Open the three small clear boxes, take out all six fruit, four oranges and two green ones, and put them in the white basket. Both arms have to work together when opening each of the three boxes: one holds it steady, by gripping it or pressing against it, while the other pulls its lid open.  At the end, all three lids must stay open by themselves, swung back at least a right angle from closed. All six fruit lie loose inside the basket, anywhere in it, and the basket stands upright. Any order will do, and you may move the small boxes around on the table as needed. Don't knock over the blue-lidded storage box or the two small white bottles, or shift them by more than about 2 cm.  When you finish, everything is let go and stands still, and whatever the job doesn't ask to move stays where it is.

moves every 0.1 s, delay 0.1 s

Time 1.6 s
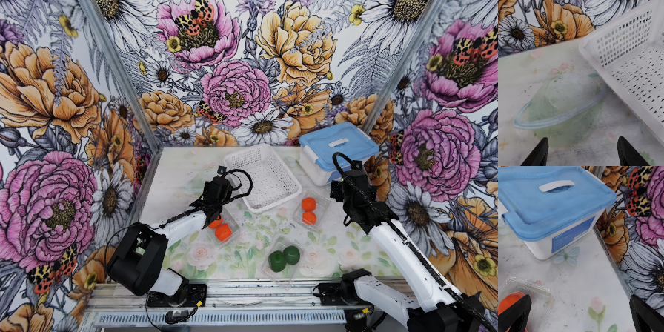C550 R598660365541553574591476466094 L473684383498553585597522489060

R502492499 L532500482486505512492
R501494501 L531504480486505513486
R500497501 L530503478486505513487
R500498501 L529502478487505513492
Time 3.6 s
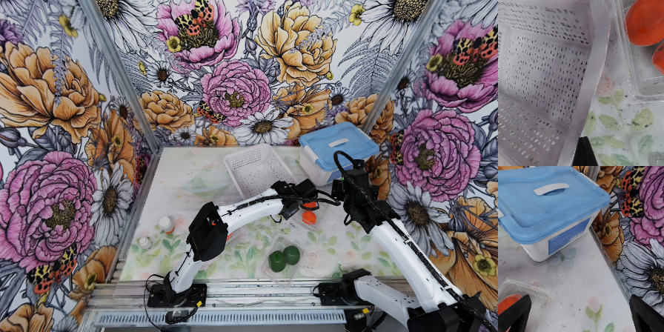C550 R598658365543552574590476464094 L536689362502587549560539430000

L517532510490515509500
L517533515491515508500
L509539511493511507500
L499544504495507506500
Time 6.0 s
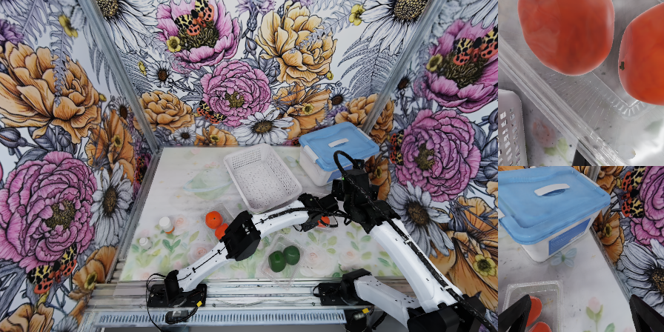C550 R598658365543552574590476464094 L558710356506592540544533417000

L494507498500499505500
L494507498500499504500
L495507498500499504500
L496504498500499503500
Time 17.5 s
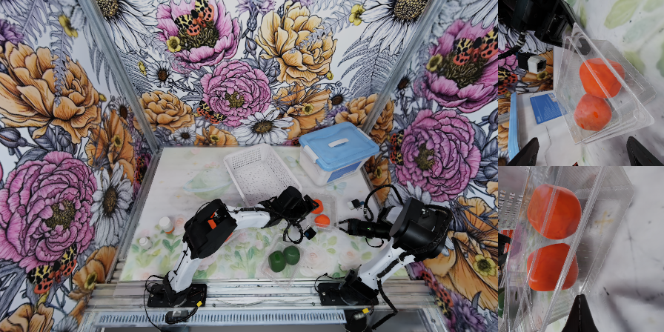C550 R594713350424553537563574523000 L567695357581552527451586483083

hold
R497500500
R494500501
R491500502
R488499501
R487500500
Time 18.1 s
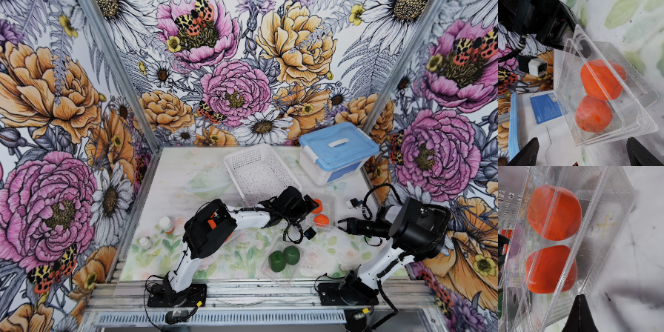C550 R593713352425554537564573524000 L567695357581552527451586482083

R487500499
R490500498498502503500
R491500496498501503500 L501497500
R492500495498501504500 L505497499
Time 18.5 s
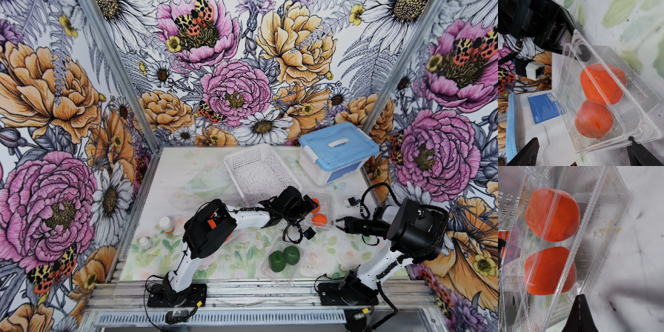C550 R592713353426555538565572524000 L566696357581553527451585482083

R492500495498500503500 L508497498
R492499495498500503500 L510496497
R492499495498500503500 L512496497
R493499495499500503500 L514496497
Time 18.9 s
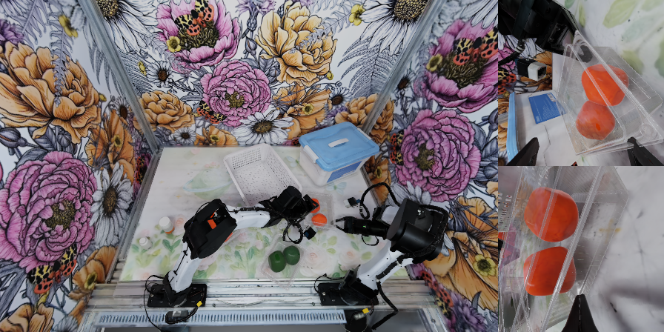C550 R590713352425554537564573523000 L568694357581551527451586483083

R498499497 L513500498
L508506501
L503511502499498503500
R502500500 L500517502498498504500
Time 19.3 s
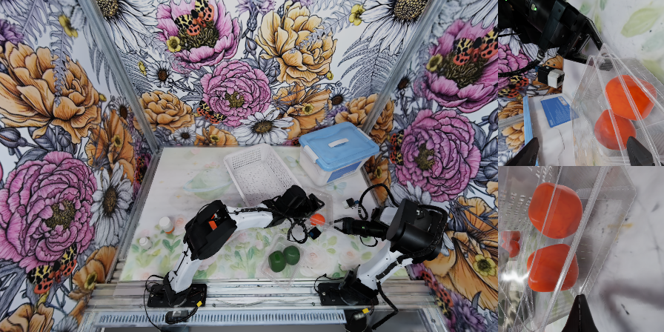C550 R589713351424553537563574523000 L571689356584548527454588486083

L500518502498498504500
L500518502498498504500
L500518502498498504500
L500517502498498504500
L500515501498498503500
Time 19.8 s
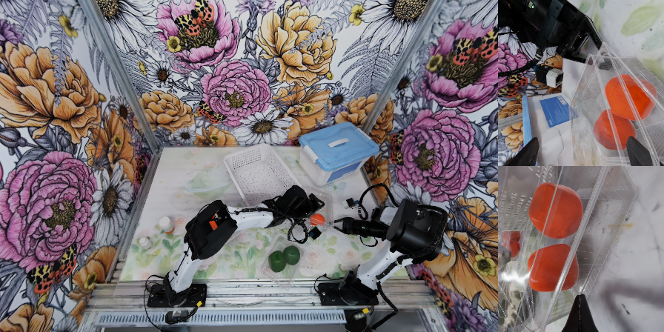C550 R589713351424553537563574523000 L571692356582550527453587485083

L499509500
L500502500
hold
hold
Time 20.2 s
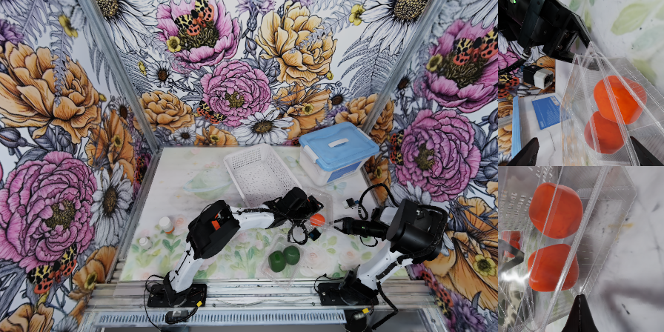C550 R589713351424553537563574523000 L571694356581552528451586483083

R500501500 L501487499
R499501500 L502476499
L506465498
L508457497
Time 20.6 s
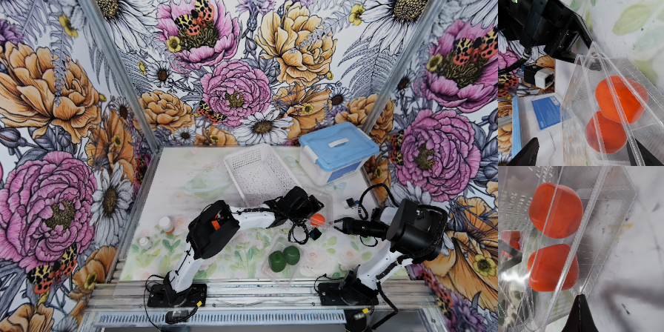C550 R589713351424553537563574523000 L572692356581553527450585482083

L512453495
L514452494
R514501497 L517455493
R529500494 L519462492500500499500
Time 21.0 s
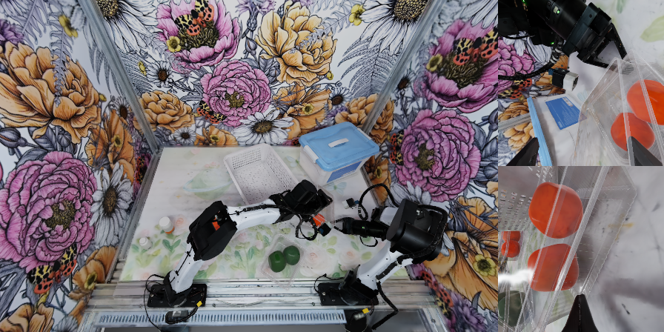C550 R589713351424553537563574523000 L578678355582550528453587484083

R529500494 L512481494
R532503490 L516495493499500501500
R530503485497496500500 L520503494499499501500
R522504487496496501500 L529501492500499498500
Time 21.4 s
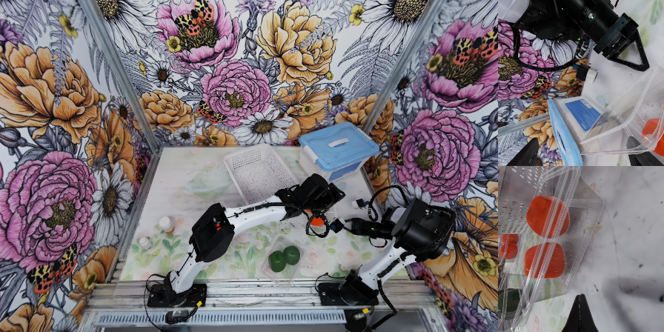C550 R601712351425552541564573523000 L585669353584547528456588486083

R512503489496496501500 L532495491501499495500
R498503490496495501500 L522494493501499495500
R496503492496496501500 L519495497501499494500
R497503494496497501500 L518495500502499494500
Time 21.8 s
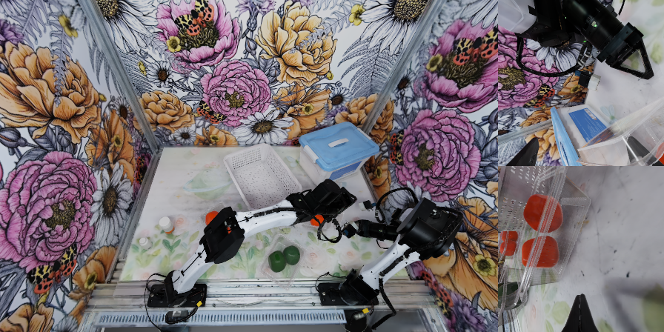C550 R605712349425553541564573524000 L593669349585544527458590486083

R498504495496497501500 L521493500503499493500
R498503496497498501500 L518494500503499493500
R499503498 L515495497502499494500
L513494499502499494500
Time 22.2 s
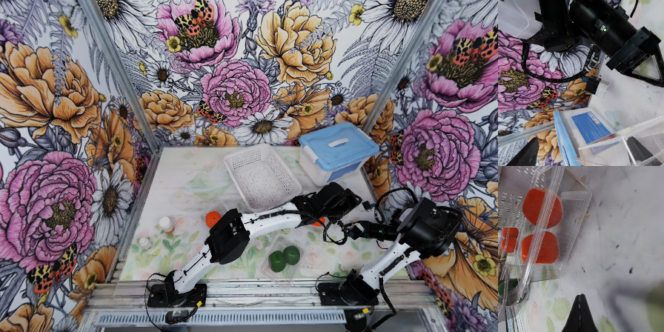C550 R604713348424553538563574523000 L598670348587541528461591487083

L512494501502499493500
L512494501503499493500
L512495501503500494500
L512496500502500494500
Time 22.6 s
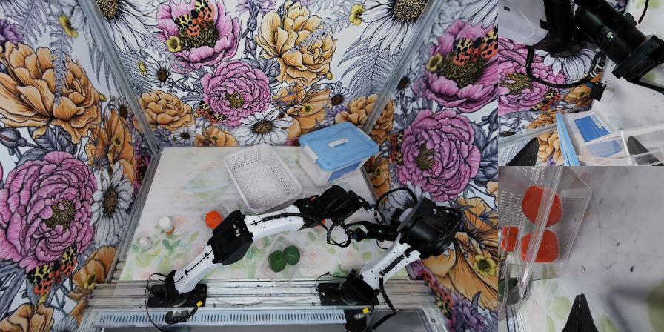C550 R604713348424553538563574523000 L601670347588537529465593488083

L510495500502500495500
L507494501502500495500
L505493501502500496500
L504492502502499496500
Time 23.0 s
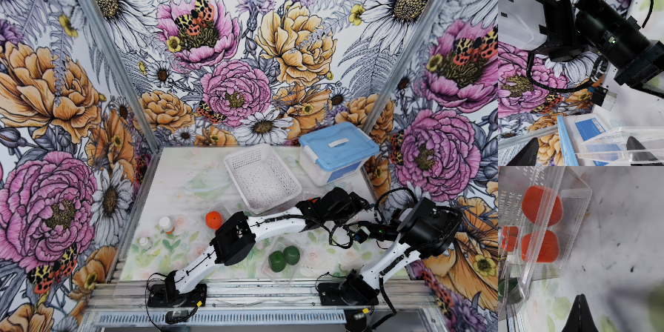C550 R604713348424553537563574523000 L603670347589536529466593488083

L503493502501499497500
L503494502501500497500
L503495501
L502498501
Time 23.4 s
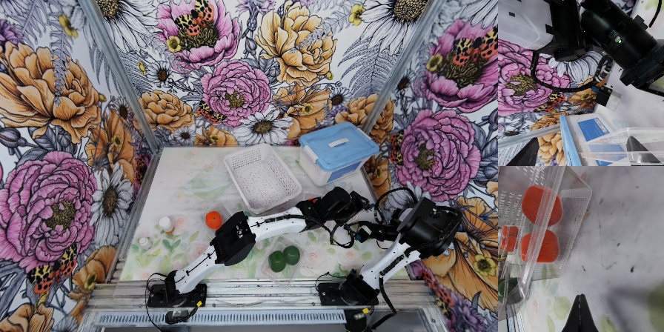C550 R604713348424553537563574523000 L604669347590533530469594489083

hold
hold
hold
hold
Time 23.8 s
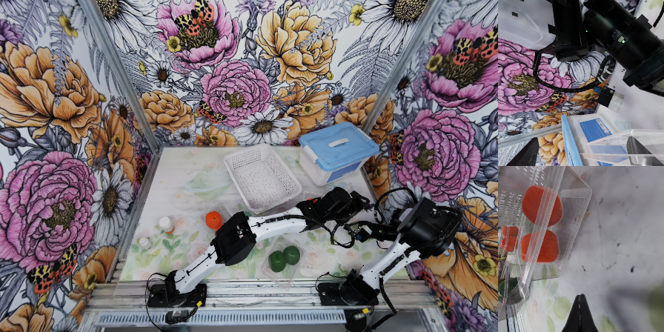C550 R604713348424553537563574523000 L604669347590533530469594489083

hold
L486497500
L473494499
L459494499495496497500
L452478501492492491500
L462461505494491487500
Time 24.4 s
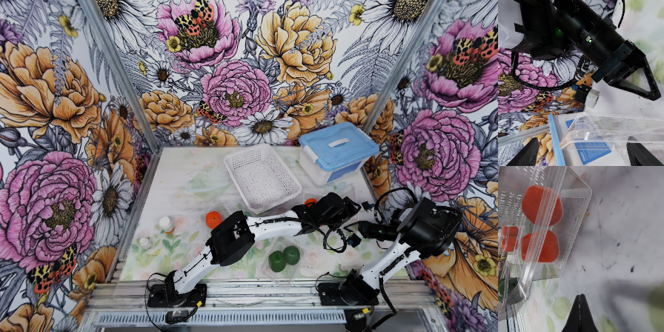C550 R604713348424553537563574523000 L595678345587540529464592483083

L463454509493489483500
L460459509490488483500
L462472507490489487500
R505486505500500496500 L463475508490489488500
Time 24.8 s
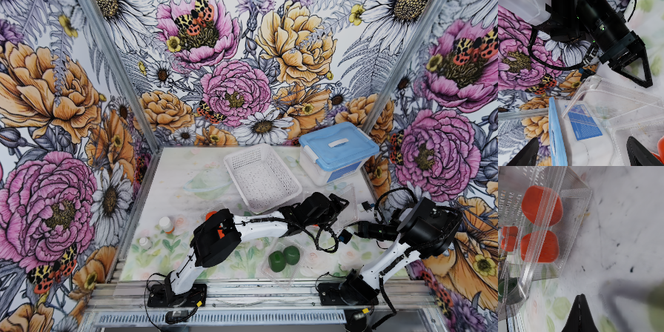C550 R604713348424553537563574523000 L584672347588533535477593471083

R511473509500499492500 L464475508491489487500
R515461512501499488500 L460478506490489488500
R515454510501499485500 L458476507490489487500
R511453506499499485500 L457474508489488487500
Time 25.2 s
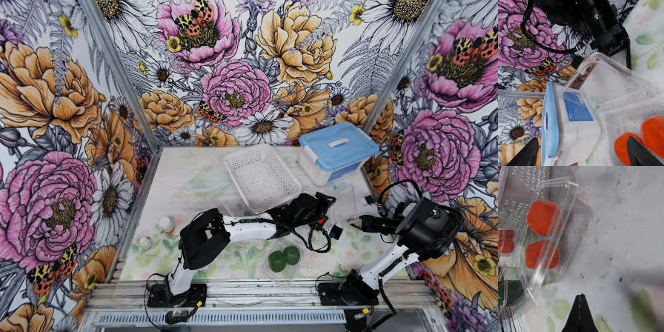C550 R609704354430559540571566527000 L575671348586530540488591460083

R510456504497499486500 L457475507489488487500
R509456502497499485500 L456477507489488487500
R508456501498500484500 L456480506489489487500
R507456500499500484500 L456483506489489488500
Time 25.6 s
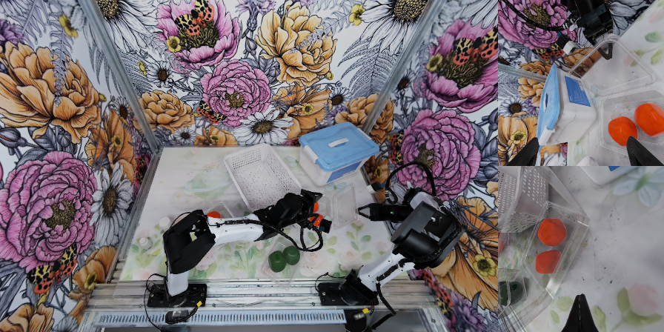C550 R613691358439569540579553529000 L563667350584527547501586449083

R505455499500500482500 L454483507488488488500
R504455498501499481500 L452483506488488488500
R503460496501500483500 L456484505489489488500
R500459495502500482500 L454486505488488488500
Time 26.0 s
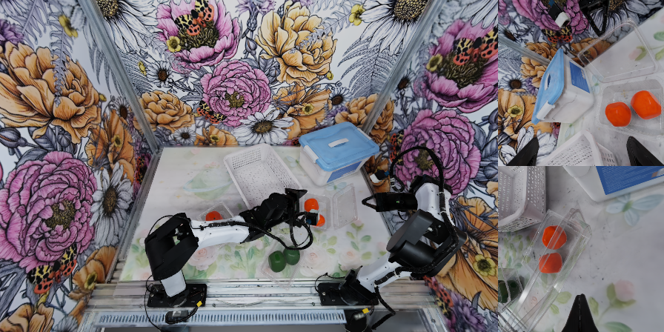C550 R614677360451577542587538533000 L551665352581525553515578440083

R498460494503500481500 L452488505487488488500
R498465494503499482500 L456491504488489490500
R495464492505499481500 L454491504488489490500
R493465491505499480500 L452494503487489490500
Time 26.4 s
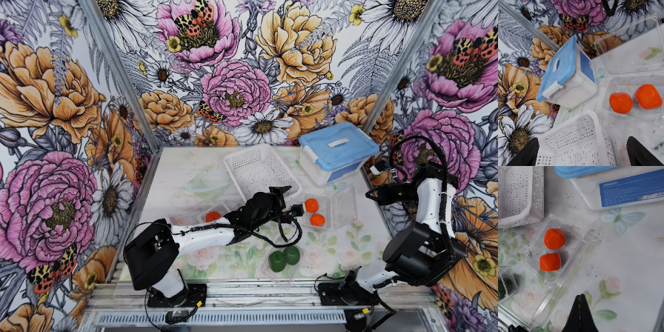C550 R612666360462582544590522536000 L539661354578522559531569434083

R492469491505500482500 L455500502487490492500
R488468489507499481500 L454501502486490492500
R485470488508499481500 L453502501485490492500
R485474489507499482500 L456505500486491494500
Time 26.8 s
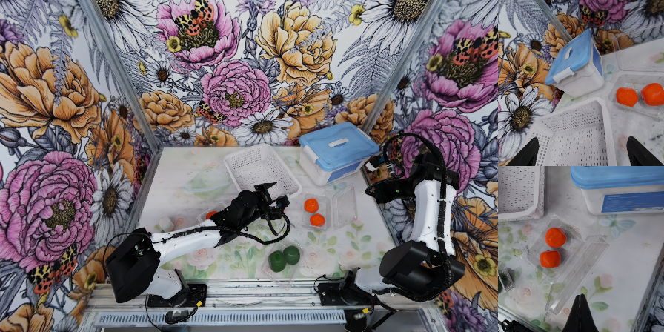C550 R606657357473584546590506542000 L526659356573521565545557431083

R481477487508499482500 L456505499486491494500
R479480487508500482500 L457507498485492493500
R477483487509500482500 L457510497485493494500
R476489487508500483500 L457510497485493494500
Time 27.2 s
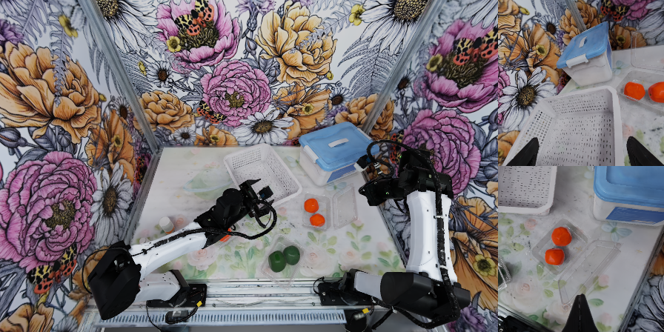C550 R594650352481585550586490550000 L513657359567522571558544431083

R477494489508501484500 L459510495485494493500
R476496491508502485500 L459511494484494493500
R476499493509503486500 L458512494484494493500
R476499495509504488500 L459513493484494493500
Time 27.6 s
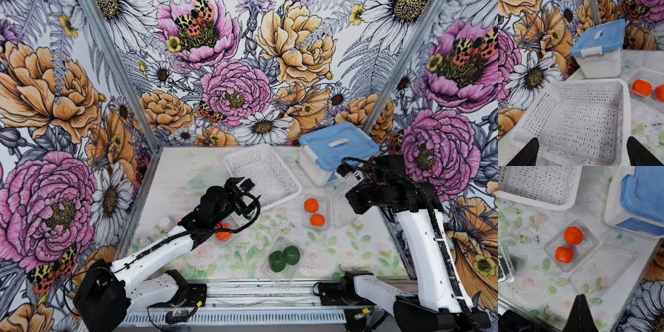C550 R580650346487585550577477559000 L500655361562524574568530433083

R476500497510505489500 L460514493484494493500
R476502500510505490500 L461515492483495493500
R475504501510506491500 L461515492483495493500
R475505503510506493500 L462515491483495493500
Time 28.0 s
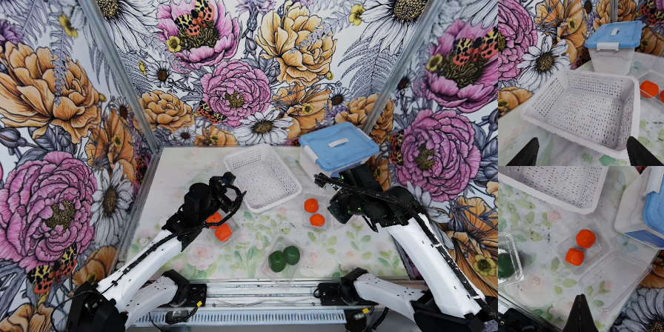C550 R567653341492585551569468565000 L486655362557528578577516438083

R473507505509506494500 L463513490484495492500
R472509506508505495500 L464510490484496492500
R469510507508504496500 L465507491485496491500
R468512508508503497500 L466504491486496490500
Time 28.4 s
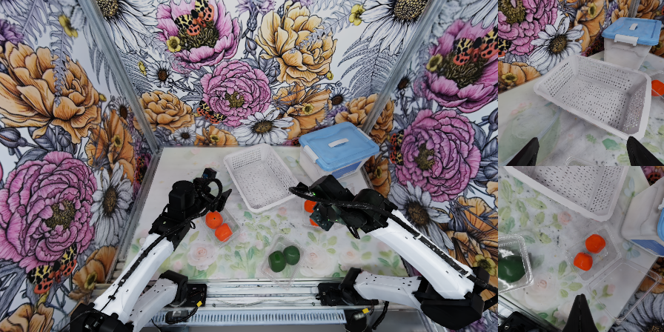C550 R555658338497586551563462568000 L472658364550535579584501446083

R467513508508503497500 L468501490487497490500
R466513509507502498500 L468499489487497490500
R465514510507501499500 L469499489487497490500
R464515512506500500500 L470501489487497490500
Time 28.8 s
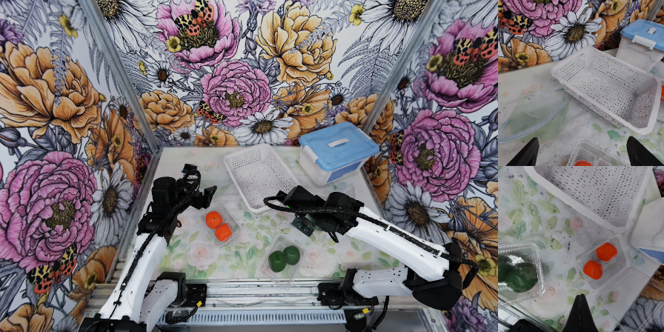C550 R544665337500587550557459571000 L458656364545539580589487456083

R463515512506500501500 L471504490486497489500
R462516513505499501500 L472506490486497489500
R461516514505498501500 L472504490487498489500
R460514515505498502500 L472503489487498489500
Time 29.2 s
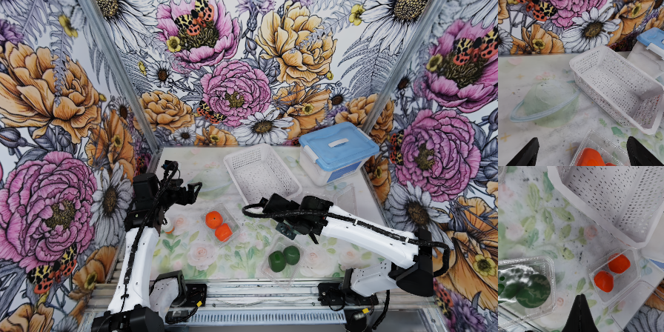C550 R533675337503588547551458575000 L445657365541544580591473468083

R458513516504497503500 L472502489488498489500
R457513517503497504500 L474502489488498490500
R457515517502496504500 L475503489488498490500
R458517517501495504500 L488502488492501492500
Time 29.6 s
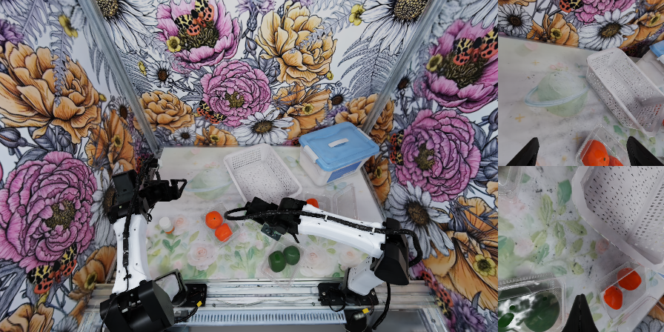C550 R522683340504589545548459577000 L431657366538550578590461481083

R458519517500494504500 L501502488495503495500
R458519518500494504500 L511502487498505497500
R458520520499494504500 L511499489500505498500
R460520522499494504500 L510498490501505499500
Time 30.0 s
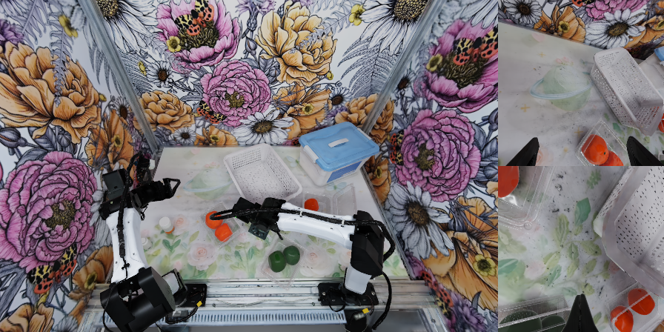C550 R511692342502591541543462582000 L429658365539552576589456485083

R462521524499494504500 L509498491501505499500
R473526519500496504500 L508498492501504500500
R484532516502498504500 L506498494
R491529512503500504500 L503499496
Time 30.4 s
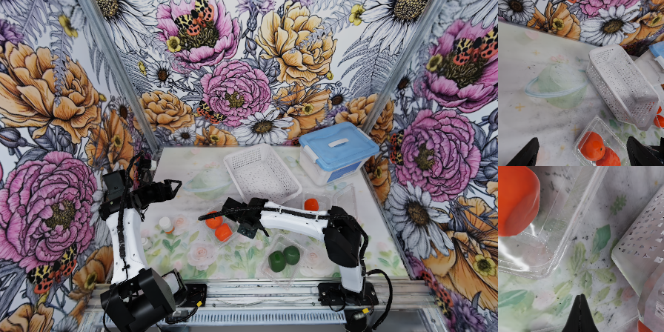C550 R502702345500593536538467586000 L431657363542551575588456481083

R492527508504500504500 L501501498
R486516504504501503500 L500502500
R480507499504501503500 L500502501
R476501495504501503500 L499502501
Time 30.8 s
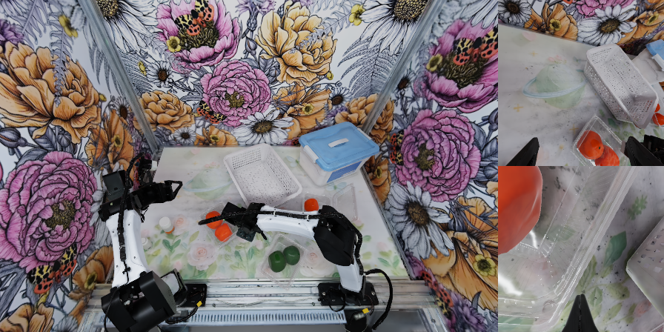C550 R500710345500593536538467586000 L432657363543551575588456480083

R472496492505501504500 L499502501
R475494492505502503500 L499502501
R481495495504503502500 L499502501
R486496499504504501500 L499502500
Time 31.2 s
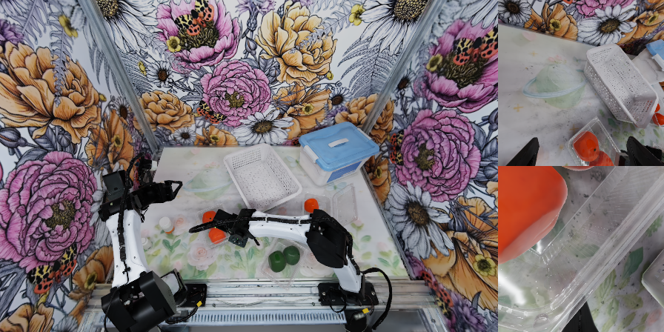C550 R492710339496593536537468587000 L432657363543551575588456480083

R493496503504504500500 L499502500
R494496504505503500500 L499502501
R494496504505503500500 L499502500
R492496503505502501500 L499502500
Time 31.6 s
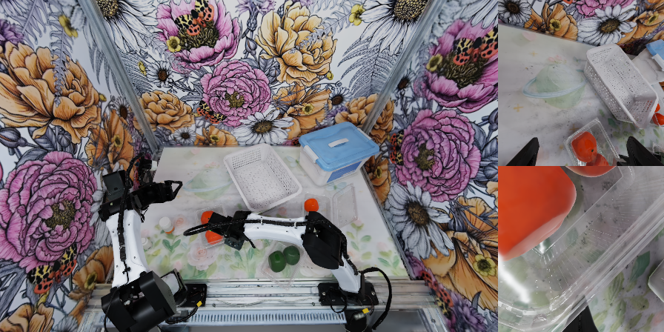C550 R490710337497594535538468587000 L432657363543551575588456480083

R491496503505502501500 L499502500
R492496503505502501500
R492496504505502501500
R495496506505502501500
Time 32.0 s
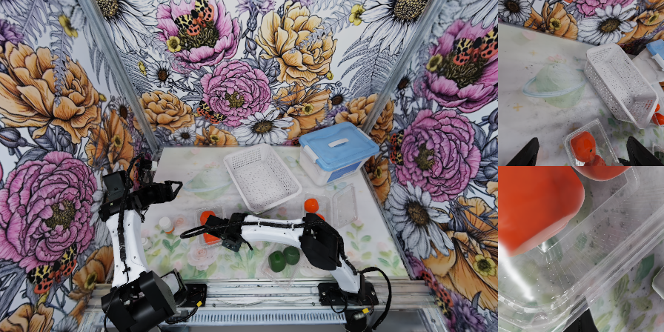C550 R487710336497594535538469587000 L432657363543551575588456480083

R497496508505502501500
R498496509506502501500
R498496509506502501500
R498496509506502501500
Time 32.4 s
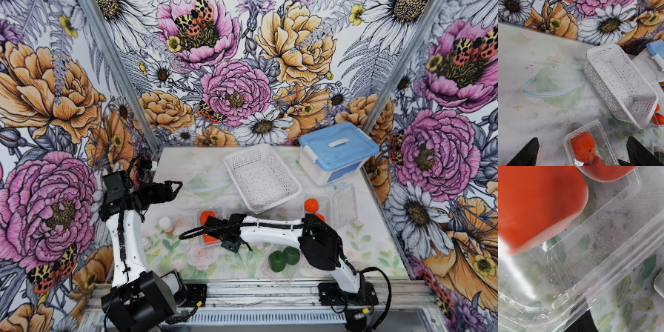C550 R487710335497593536538468587000 L432657363543551575588456480083

R498496508505502501500
R497497506503502501500
R497498504
R497498502
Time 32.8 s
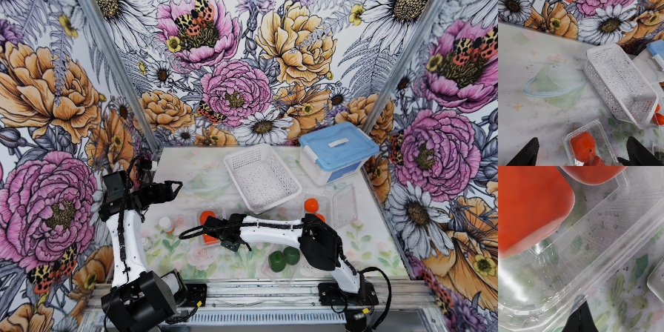C550 R487709337498592539540465585000 L432657363542551575588456480083

hold
hold
hold
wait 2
R504498501 L503514496496500501488
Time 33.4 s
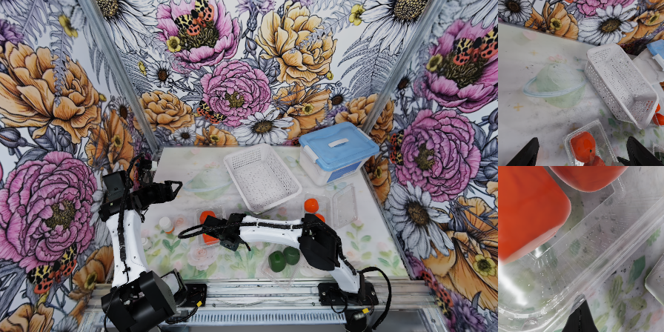C550 R486709338497592540540465584000 L431657363542551575588456480083

R508495502 L507528491492501503488
R512493502 L509539486489501505493
R513479502 L508540482489503506468
R513464501 L505539478490504506468
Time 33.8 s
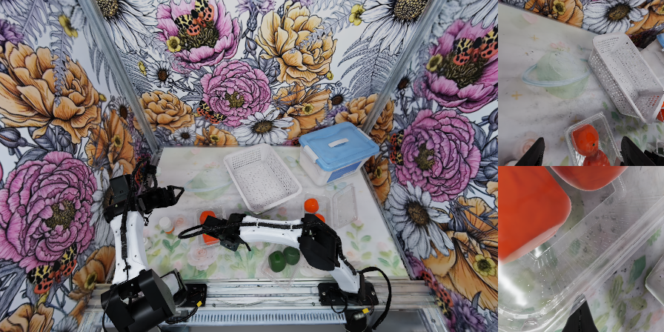C550 R487710337498592539540464585000 L433668360542559569588455485059

R511449502 L502537477490505505482
R507452503503494503500 L502538474490507503470
R506464503505489503500 L502537473490508501470
R508479502506485501500 L502539471490508499483
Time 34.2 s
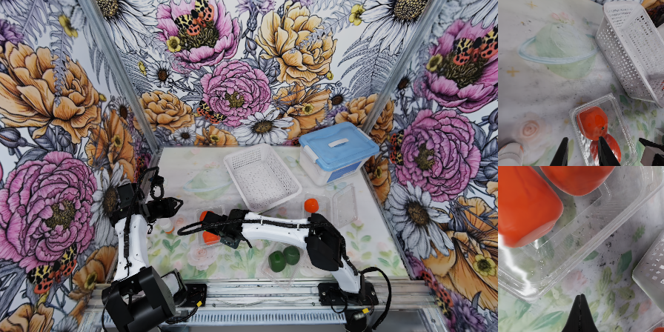C550 R487699337495591541538464585000 L434680354543567560589456486013

R506489502507483501500 L506540470490509497488
R502491503508482502500 L510538469491510495489
R499488503508481503500 L512535470492510494500
R496484504509481505514 L516533471493510492500
